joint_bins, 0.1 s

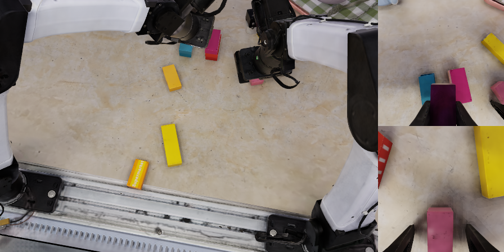R joints 25 107 61 -25 0 2, 358 -148 16, 31 13 -94, 37 -93 -1, 64. L joints -44 114 82 -27 -16 -31, 386 -2 93, 56 -16 -81, -18 -98 6, 28. Camera -111 -66 717, 40 6 -92, 17 -99 1

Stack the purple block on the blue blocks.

128 128 128 128 128 128 185 128 131 127 130 128 128 48
